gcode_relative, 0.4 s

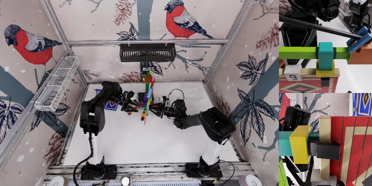R 340 -12 175, 29 96 -2, -1 -2 -100, 25. L 314 76 213, -30 -89 -33, -95 31 2, 38. Camera -126 65 876, 65 -1 -76, -2 -100 -1

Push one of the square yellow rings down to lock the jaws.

T1 G91 G1 X0.0 Y0.0 Z0.0 A0.0 B0.0 C0.0 S0.0
T2 G91 G1 X-7.8 Y-24.3 Z-11.0 A-0.6 B0.3 C-0.1 S39.0
